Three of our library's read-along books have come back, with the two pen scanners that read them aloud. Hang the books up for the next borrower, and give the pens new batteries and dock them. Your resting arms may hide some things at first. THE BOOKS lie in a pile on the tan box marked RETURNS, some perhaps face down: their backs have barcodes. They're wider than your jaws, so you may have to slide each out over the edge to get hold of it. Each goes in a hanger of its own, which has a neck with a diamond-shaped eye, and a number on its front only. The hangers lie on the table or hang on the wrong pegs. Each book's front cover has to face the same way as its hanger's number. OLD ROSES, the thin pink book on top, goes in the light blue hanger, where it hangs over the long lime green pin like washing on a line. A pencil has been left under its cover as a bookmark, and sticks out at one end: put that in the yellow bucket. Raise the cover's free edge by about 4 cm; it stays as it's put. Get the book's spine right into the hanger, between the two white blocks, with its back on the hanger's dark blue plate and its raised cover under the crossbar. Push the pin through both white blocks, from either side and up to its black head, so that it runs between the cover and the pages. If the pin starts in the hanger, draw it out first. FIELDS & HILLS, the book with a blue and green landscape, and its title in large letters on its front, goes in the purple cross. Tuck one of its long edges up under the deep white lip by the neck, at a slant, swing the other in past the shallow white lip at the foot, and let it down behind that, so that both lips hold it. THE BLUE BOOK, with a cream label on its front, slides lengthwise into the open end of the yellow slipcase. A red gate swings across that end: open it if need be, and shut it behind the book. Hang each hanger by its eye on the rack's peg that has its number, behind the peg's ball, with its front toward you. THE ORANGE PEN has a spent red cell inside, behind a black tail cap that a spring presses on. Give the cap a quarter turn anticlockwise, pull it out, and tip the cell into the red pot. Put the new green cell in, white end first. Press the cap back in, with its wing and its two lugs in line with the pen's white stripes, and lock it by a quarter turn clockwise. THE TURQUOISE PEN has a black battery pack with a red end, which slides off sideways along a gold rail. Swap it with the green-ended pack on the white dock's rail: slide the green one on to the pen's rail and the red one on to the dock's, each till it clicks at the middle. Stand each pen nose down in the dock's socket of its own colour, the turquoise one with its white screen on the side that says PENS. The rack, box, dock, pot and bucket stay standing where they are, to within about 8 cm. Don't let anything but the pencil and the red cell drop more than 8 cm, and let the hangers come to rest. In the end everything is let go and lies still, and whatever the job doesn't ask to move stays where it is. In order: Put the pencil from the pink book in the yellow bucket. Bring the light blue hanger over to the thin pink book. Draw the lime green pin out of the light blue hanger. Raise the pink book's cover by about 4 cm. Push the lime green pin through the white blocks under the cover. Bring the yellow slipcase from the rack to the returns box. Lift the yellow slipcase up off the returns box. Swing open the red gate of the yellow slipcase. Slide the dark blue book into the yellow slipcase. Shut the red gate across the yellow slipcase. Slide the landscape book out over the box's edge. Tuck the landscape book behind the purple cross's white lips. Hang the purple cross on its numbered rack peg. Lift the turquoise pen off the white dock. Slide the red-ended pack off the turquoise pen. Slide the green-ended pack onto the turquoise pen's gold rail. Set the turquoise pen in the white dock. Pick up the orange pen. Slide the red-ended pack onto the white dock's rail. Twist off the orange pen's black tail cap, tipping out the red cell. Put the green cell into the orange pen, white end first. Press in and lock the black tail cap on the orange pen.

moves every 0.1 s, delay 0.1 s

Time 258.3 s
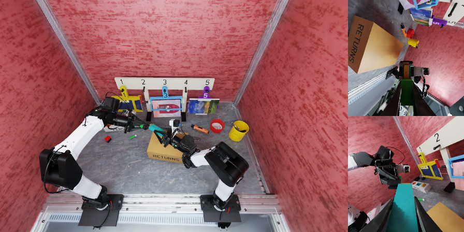C551 R476663358416484552538551577034 L462658361589545510539415535020

L503503502
L503504503
L504505504
L504505504
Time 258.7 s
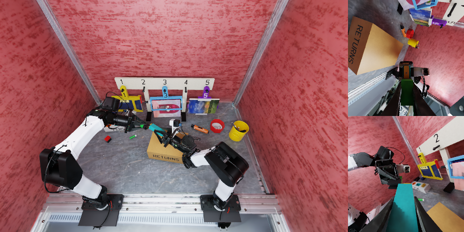C551 R476662358416484552538551577034 L463658361589545510539415535020

L503504504
L503504503
L503503502
L502502502
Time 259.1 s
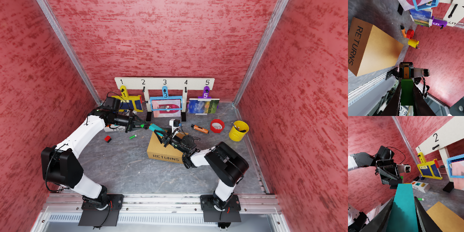C551 R476663358416485552538551577034 L463659362589545510539415535020

L502502502
L502502501
L502502501
hold
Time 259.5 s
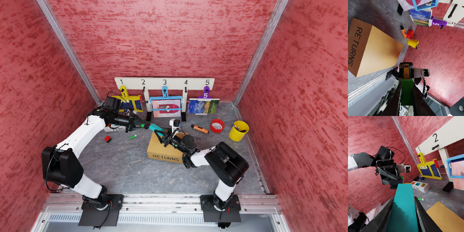C551 R476663359416485553539551577034 L463659362589544510539415535020

hold
hold
hold
R498494496502497501490 L501504504501499501490
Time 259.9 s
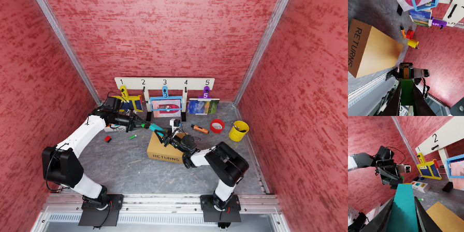C551 R476663359416485553539551577034 L463659363589544510539414534020

R496490492504495502490 L501506509
R495489490504495502490 L501507510501499502490
R494488489504494502490 L500508509
R494487489505494503490 L499507509501498502490
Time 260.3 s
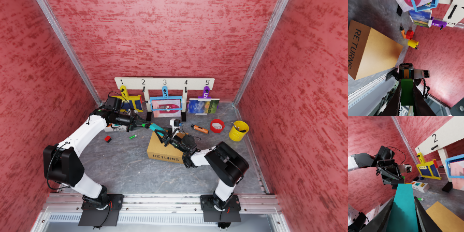C551 R477663359416485553539551576033 L464660364589544510539414534020

R493486488505494503490 L500506509502498502490
R494487490504495503490 L501506510
R495489491504496502490 L501507510501499501490
R495491493503496502490 L502506509
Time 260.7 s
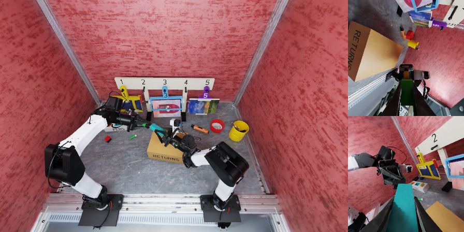C551 R477663359416485553539552576033 L465661365589544510538414535020

R496493495502497501490 L502505508
R496493495502497501490 L502504507
R497493495502497501490 L502504507
R497494496502498501490 L501503505
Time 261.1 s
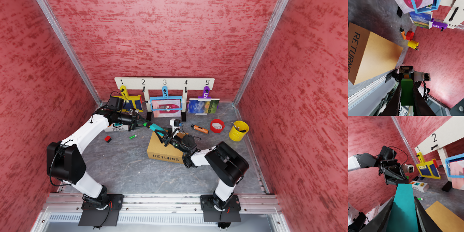C551 R477663359416485553539552576034 L465662366589544510538414535020

R497495496 L501502504500500501490
R497495497 L500501503
R498496497501499501490 L500501502
R497496497 L500500501
